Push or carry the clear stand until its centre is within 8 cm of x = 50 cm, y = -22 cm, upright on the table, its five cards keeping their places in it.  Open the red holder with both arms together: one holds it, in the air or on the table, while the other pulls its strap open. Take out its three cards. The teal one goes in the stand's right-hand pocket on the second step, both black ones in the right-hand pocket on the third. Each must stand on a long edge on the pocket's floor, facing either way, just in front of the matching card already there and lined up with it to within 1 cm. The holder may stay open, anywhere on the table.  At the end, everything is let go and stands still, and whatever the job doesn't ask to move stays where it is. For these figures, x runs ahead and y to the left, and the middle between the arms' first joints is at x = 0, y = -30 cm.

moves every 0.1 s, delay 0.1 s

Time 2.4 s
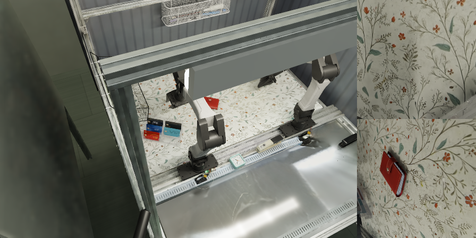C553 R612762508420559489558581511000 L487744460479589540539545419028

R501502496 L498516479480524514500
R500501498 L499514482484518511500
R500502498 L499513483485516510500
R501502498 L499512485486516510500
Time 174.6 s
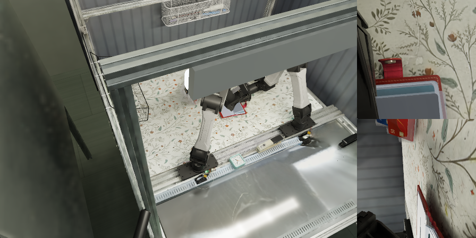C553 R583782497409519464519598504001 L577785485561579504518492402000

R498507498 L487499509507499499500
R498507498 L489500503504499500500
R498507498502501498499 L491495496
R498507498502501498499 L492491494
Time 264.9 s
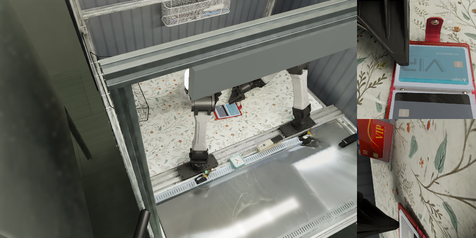C553 R574785498413540473539592511015 L553787487576561523530497405000

R500506501500502497500 L496500506
R501506501500502497500 L496500506
R501506501500502497500 L496500506
R501506501500502497500 L496500506
R501505501500502497500 L496500505
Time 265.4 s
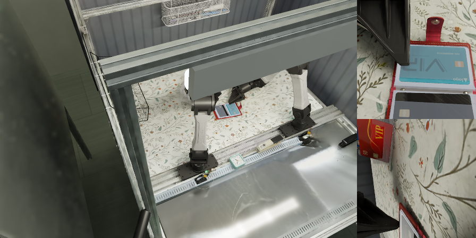C553 R574785498413540472539592510015 L553787487576561522531497405000

R501505501 L496500504
R501505501 L497500503
R501505501 L497500503
R501505501 L497500502
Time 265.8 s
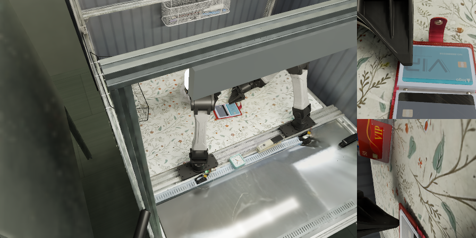C553 R574785499413540473539592509015 L552787488576561522531496405000

R501505501 L498500502
R501505501
R501505501
R501505501
R501505501
R501505501 L502500499
R501505501 L505500498500501500500
R501505501 L507500497500502500500
R501505501 L509500497
R501505501 L510500496500503500500
R501505501 L512501495500504500500
R501505501 L515501495500504500500
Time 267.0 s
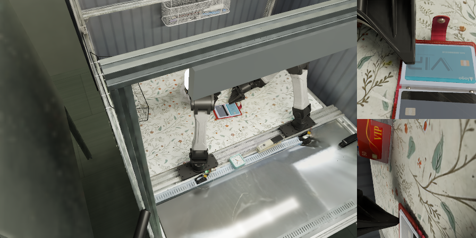C553 R574785499413540473539592509014 L552787488575561523531497405000

R501505501 L517501494500505500500
R501505501 L518501492499505499500
R501505501 L518501490498505498500
R501505501 L516501490498505498500
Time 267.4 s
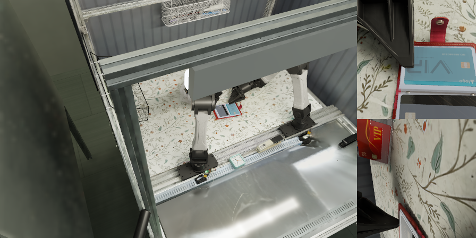C553 R574785499413540473540591509014 L553787489575563523530499405000

R501505501 L515501490498504498500
R501504501 L515501489497504497500
R501504501 L514501489497504497500
R501505501 L514501489497504497500
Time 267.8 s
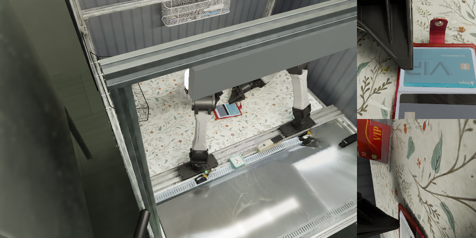C553 R574785499413540473540591509014 L554787489575563523529500404000

R501505501 L513501489497504497500
R501504501 L512501489497503497500
R501504501 L511501489496503497500
R501504501 L509502489496502497500
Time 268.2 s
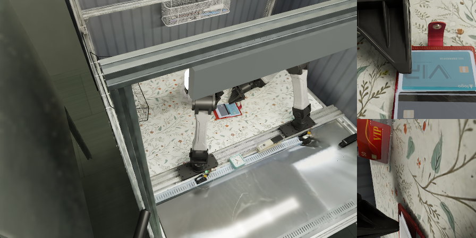C553 R574785499413540473540591509014 L555787489575562522528501404000

R501504501 L508502489496502497500
R501504501 L508502489496502497500
R501504501 L507502489496502497500
R501504501 L507502489496502497500
R501505501 L507502490496502497500
R501505501 L507501490496502497500
R501504501 L507502490496502497500
R501504501 L507502490496502497500
R501504501 L507502490496502497500
R501504501 L507502490496502497500
R501504501 L507501490496502497500
R501504501 L505503492497501498500
R501504501 L503504494497501499500
R501504501 L501505496497500500500
R501504501 L499506498
R500501501502501499500 L499506498
R500498502503501500500 L500506498
R499497503503501500500 L500506498
R499494503504501501500 L500506498
R498491504505501502500 L500506498
R498490504505501502500 L500506498
R498490504505501502500 L500506498
R498490504505501502500 L500506498
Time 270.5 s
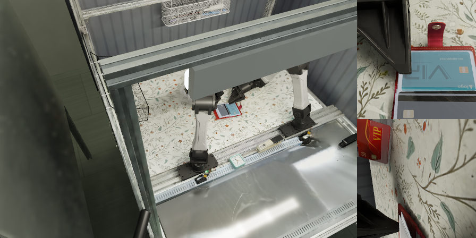C553 R574785499413541473540591509014 L555787489575563522528501404000

R498490504505500502500 L500506498
R498490504505500503500 L500506498
R498490504505500503500 L500506498
R498490504505500503500 L500506498
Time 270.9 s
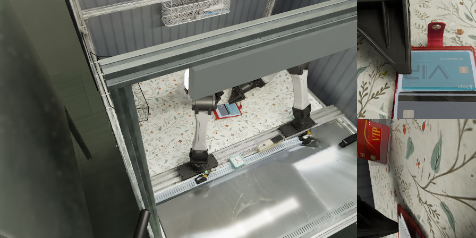C553 R574785499413542474541591509014 L555787489575563522528501404000

R498490504505500503500 L500506498
R498491503504499504500 L500506498
R498491502503499504500 L500506498
R498491499501498504500 L499506498
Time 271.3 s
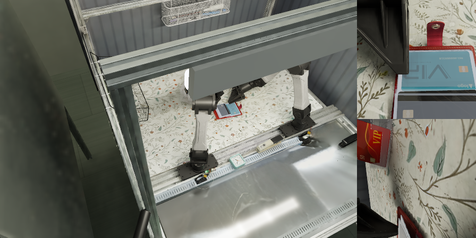C553 R574785499413543476542590512014 L555787489575562522528501404000

R498492499500498504500 L499506498
R499492499500498504500 L499506498
R499493498499498503500 L499505498
R500494497498498503500 L498505498
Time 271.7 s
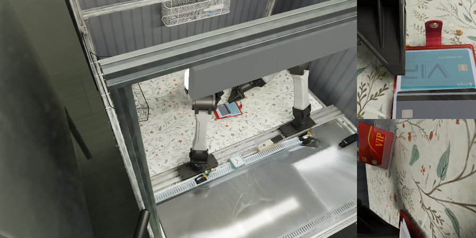C553 R573785500413543478541590514015 L556787489576562521527500404000

R500494497498498502500 L498505498
R500494496498498502500 L497505498
R500495497498498502500 L497505498
R500496498 L497505498
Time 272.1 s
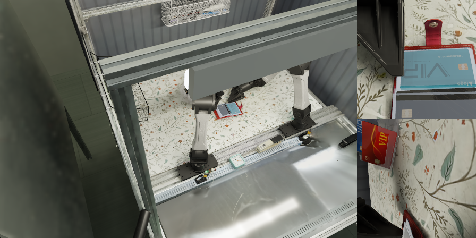C553 R573784500412542477540591514015 L556787489576562521527500404000

R500498499 L497504498
L497504498
L497504498
L497504498
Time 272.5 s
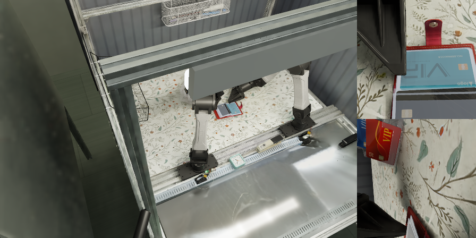C553 R573783499412540475538591514015 L556787489576562521527500404000

R497501500498500501500 L497504498
R494501498496498502500 L497504498
R491502497494497503500 L497504498
R489505496493496504500 L497504498
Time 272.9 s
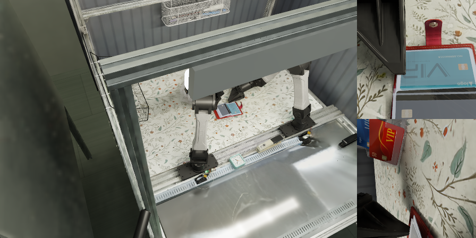C553 R573782499412539474536592513015 L556787489576562521527500404000

R491506497494497503500 L497504498
R494505497496498501500 L497504498
R495503497 L497504498
R495505498 L497504498
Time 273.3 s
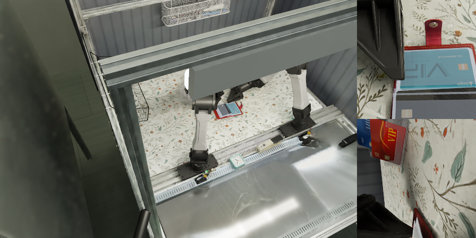C553 R571783499411535471534594509015 L556787489576562521527500404000

R496508497498499499500 L497504498
R496510497 L497504498
R497512497497499498500 L497504498
R497511497497499498500 L497504498
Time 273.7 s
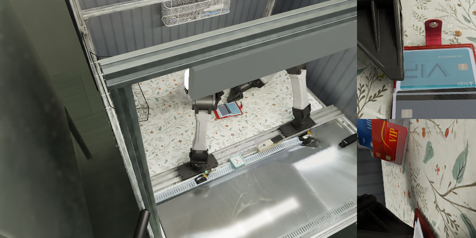C553 R571783499411535471534594509015 L556787489576562521527500404000

R497509497498499498500 L497504498
R497507497 L497504498
R497507497 L497504498
R497507497 L497504498
R497507498 L497504498
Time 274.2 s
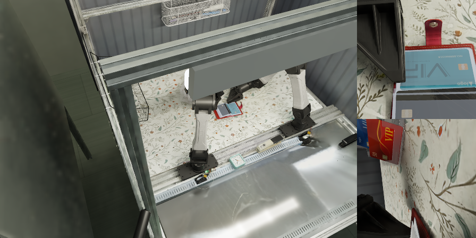C553 R571784499411535470534594508015 L556787489576562521527500404000

R499505499 L497504498
R499503500 L497504498
R500503500 L497504499
R500503500 L497504499
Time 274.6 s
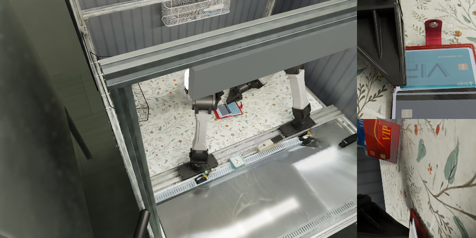C553 R571785498411535469534594507015 L556787489576562521527500404000

R500503500 L496504498
R500503500 L497504498
R500503500 L497504498
R500503500 L496504498
R500503500 L497504498
R500503500 L497504498
R500503500 L497504498
R499502497 L496504498
R498502494500499500500 L496504498
R497501492500498500500 L497504498
R498500491500497500500 L497504498
R498500489499497500500 L496504498
R497499487499496500500 L496504498
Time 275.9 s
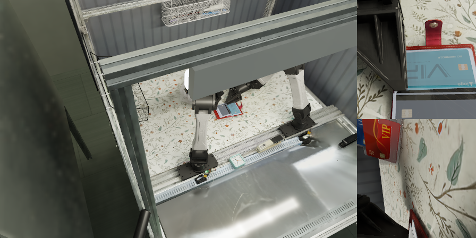C553 R569785498412535469534594508015 L556787489576562521527500404000

R498499485499496500500 L496504499
R498499483498495500500 L497504498
R500499484498495499500 L496504499
R501499486497496499500 L496504498
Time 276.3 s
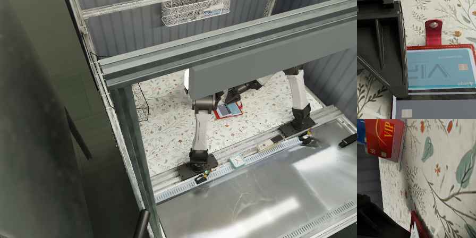C553 R568785497412535469533594511015 L556787489576562521527500404000

R503499487497496499500 L496504499
R503499487497496499500 L496504499
R503499487497496499500 L496504499
R503499487497496499500 L496504498
R503499488497497499500 L496504499
R503499488497497499500 L496504499
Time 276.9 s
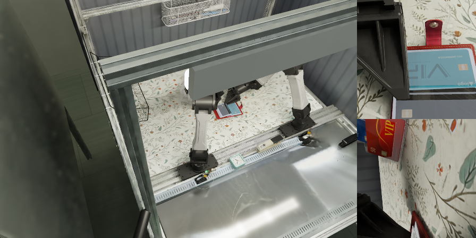C553 R567785496412535468533594511015 L556787489576562521527499404000

R503499488497497499500 L496504498
R503499488497497499500 L496504499
R503499488497497499500 L496504499
R503499488497497499500 L496504499
R503499488497497499500 L496504499
R503499488497497499500 L496504499
R503499488497497499500 L496504499
R503499491497498499500 L496506498
R502500494498498499500 L496507498
R502500497499499500500 L496507498
R502500500500500500500 L496507498
L496507498
L496507498
R502500499500500500485 L496507498
R502500499500500500485 L496507498
L496507498
R501498501 L496507498
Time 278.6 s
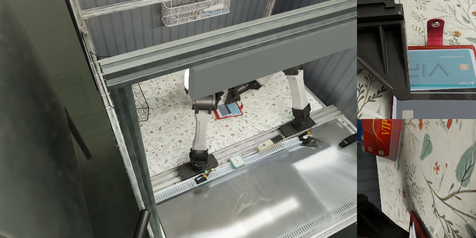C553 R568785496412536468534593511001 L556787489576562521527499404000

R501498500 L496507498
R501498500 L496507498
R501498501 L496507498
R501498501 L496507498498499502500
R501498501 L496507498498499502500
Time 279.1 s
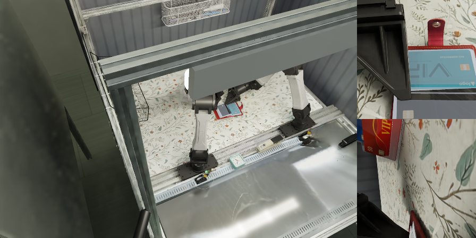C553 R568785496412536468534593511001 L556787489576561520527499404000

R501498501 L496507498498499502500
R501498501 L496507498498499502500
R501498501 L496507498498499502500
R500498501 L496507498498499502500
L496507498498499502500
L496507498498499502500
L496507498498499502500
L496507498499499502500
L496507498498499502500
L496507498498499502500
L496507498498499502500
L496507498498499502500
L496507498498499502500
L496507498498499502500
R500498500499500501499 L496507498499499503500
R500498500497501502499 L496507498499499503500
R501498500496501502499 L495507498499499503500
R501498500495501502499 L495507498499499503500
R501498501495501502499 L495507498499499503500
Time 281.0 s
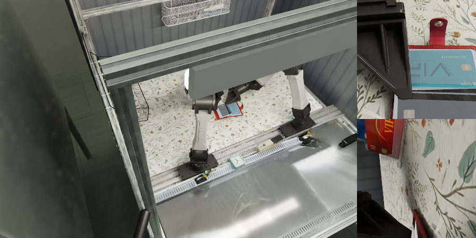C553 R568784495412534467533594510001 L556787489576561520526499404000

R502499501494502502500 L495507498499499503500
R504500502496502502500 L495507498499499503500
R505500504497502502500 L495506498499498503500
R506500504 L495506498499498503500
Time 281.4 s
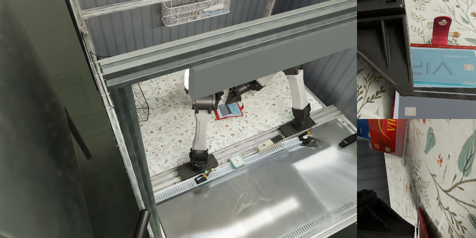C553 R569784495411531467531595506000 L556787489577561520526499404000

R506501504 L495506498499498503500
R506501505 L495506498499499503500
R506500505 L495506498499499503500
R507500505500501501500 L495506499499498503500
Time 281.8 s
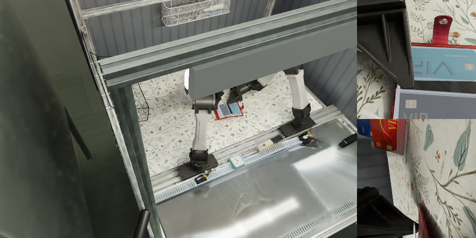C553 R571783495411529466530595504000 L557788489577561520526499403000

R508500506 L494506499499498503500
R507500506 L494506498499498503500
R505500505 L493506499499498503500
R503500505 L492506498498498503500
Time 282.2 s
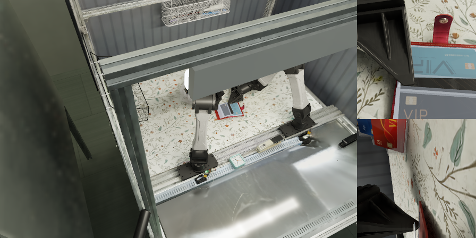C553 R572783495411529465529596504000 L557788489577561520526499403000

R502500505 L493505498498498503500
R502500505 L493505498498498503500
R502500505 L493505498498498503500
R502500505 L493505498498498503500
R501500505 L493505498498498503500
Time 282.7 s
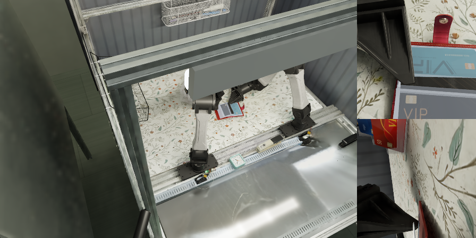C553 R573783496411528465529596504000 L557788489577561520525499403000

R500500504 L493505498498498503500
R499500504 L493505498498498503500
R499500503 L494504498498498503500
R498500503 L494504498498498503500
R498500503 L494504498498498503500
R498500503 L494505498498498503500
R498500503 L494504498498498503500
R498500503 L494504498498498503500
R498500503 L494504498498498503500
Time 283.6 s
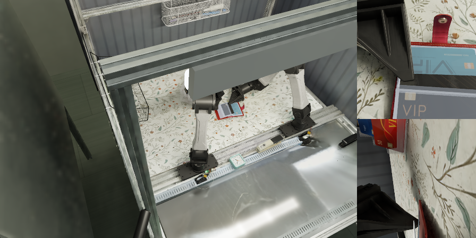C553 R573783496411528465529596503000 L557788489577561520525499403000

R498500503 L493505498498498503500
R499500503 L494504498498498503500
R499500502 L494504498498498503500
R499500502 L494504498498498503500
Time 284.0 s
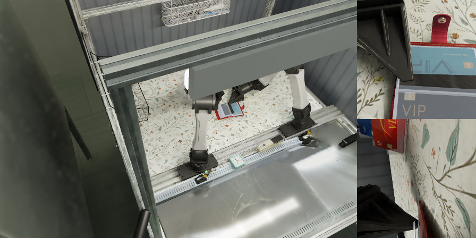C553 R573783496410529466529596503000 L557788489577561520525499403000

L494505498498498503500
L494504498498498503500
L493504498498498503500
L494507497497498503500
L494509496497498503500
L494512495496498503500
L494514494495498503500
L493514494495498503500
L493514495495498503500
L493514495495498503500
L494514494495498503500
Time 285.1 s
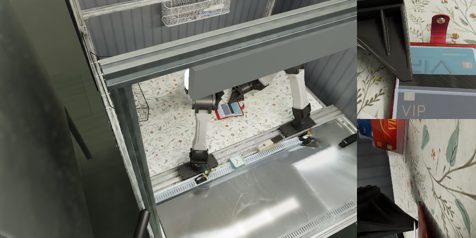C553 R573783496410529466529596503000 L557788489577560520526499403000

L493514495495498503500
L493514495495498504500
L494514494495498504500
L493514494495498504500
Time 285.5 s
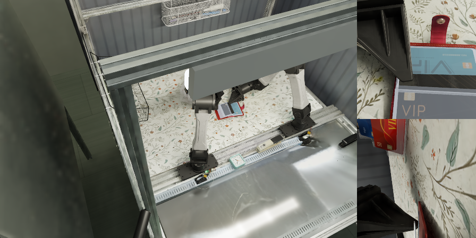C553 R573783496410529466529596504000 L557788489578560520526499403000

L493514495495498504500
L494514495495498504500
L494514495495498504500
L493514494495498504500
L493514495495498504500
L494514495495498504500
L493514495495498504500
R502500501 L493514495495498504500
R504499502 L493514495495498504500
R507499502 L493514495495498504500
R509499502 L494514494495498504500
R510498501 L493514494495498504500
R511499499 L493514494495498505500
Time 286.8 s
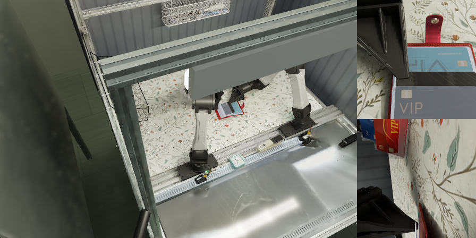C553 R574783498410529468528596506000 L557788489578559520526499403000

R512499498497499499500 L493514494495498505500
R513499496496499499500 L492514493495498505500
R511500494495498499500 L492514493495498505500
R509500492495498498500 L493514493495498505500
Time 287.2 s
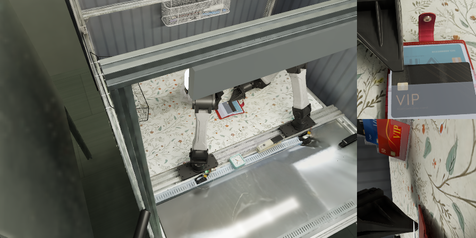C553 R575782500409529470528596507000 L557788489578559520525499403000

R508501490495498498500 L492514493495498505500
R507500490495497498500 L492514493495498505500
R507501489495497498500 L492514493495498505500
R506501489494497498500 L492514493495498505500
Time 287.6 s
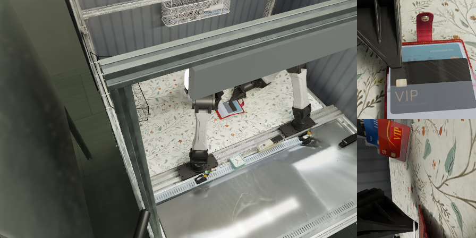C553 R576782501409529470528596507000 L557788489578559520525499403000

R505501489495497499500 L492514493495498505500
R505501490495497499500 L492514493495498505500
R504501490495497499500 L492514493495498505500
R504501490496498500500 L492514493495498505500
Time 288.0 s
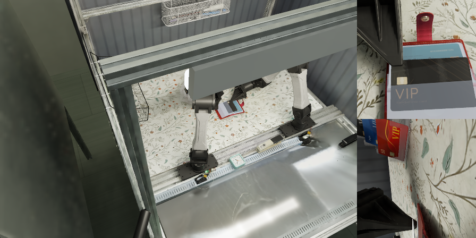C553 R577782500409530470529595506000 L557788489578559520525499403000

R503501491496498500500 L492514493495498505500
R502501492497498500500 L492514493495498505500
R501500494 L492514493495498505500
R501500496 L492514493495498505500
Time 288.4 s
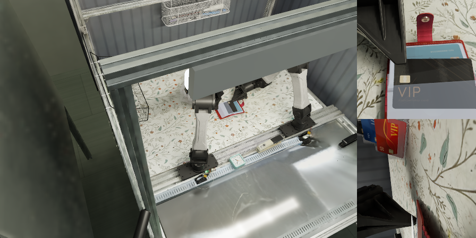C553 R577782500410529469529596505000 L558788489578559520525499403000

R501500496 L492514493495498505500
R501500496 L492514493495498505500
R500501497 L492514493495498505500
R500501498 L492514493495498505500
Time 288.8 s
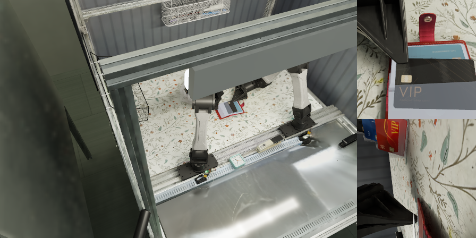C553 R578782499410529468529596504000 L558788489578559520525499403000

L492514493495498505500
L492514493495498505500
L492514493495498505500
L492514493495498505500
L492514493495498505500
L492514493495498505500
R503501501 L492514493495498505500
R506500502 L492514493495498505500
R509499502 L492514493495498505500
R511498504 L492514493495498505500
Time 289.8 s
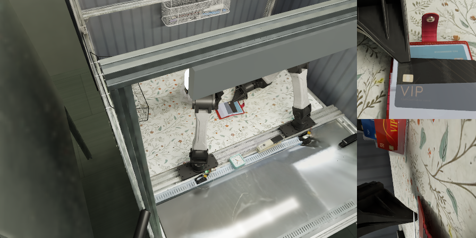C553 R578782499410528467529596503000 L558788489578559520525499403000

R512497504 L492514492495498505500
R513495505 L492514492495498505500
R513493507 L492514492495498505500
R513492508503501501500 L492514492495498505500
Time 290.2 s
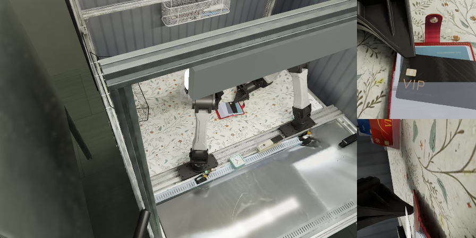C553 R581783498411529465530595501000 L558788489578559520525499403000

R510493509504501502500 L492514492495498505500
R510491510505501502500 L492514492495498505500
R510489512506502501500 L492514493495498505500
R507489512506502501500 L492514492494498505500
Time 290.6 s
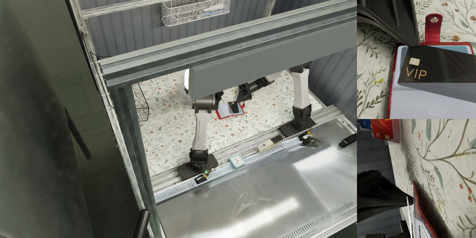C553 R585782497411528463531595498000 L558788489578559520525499403000

R504491513507502502500 L492514492495498505500
R500494513508502502500 L492514493495498505500
R499495514508502502500 L492513493495498505500
R498495514508503502500 L492514492494498505500
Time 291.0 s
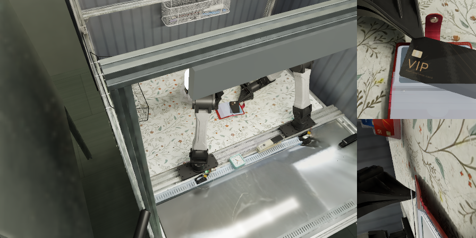C553 R586780497411528463531595498000 L558788489578559520525499403000

R498494515508503502500 L492514492495498505500
R498495514508503502500 L492514493495498505500
R498496513507502501500 L492513493495498505500
R497499510506502501500 L492514492495498505500
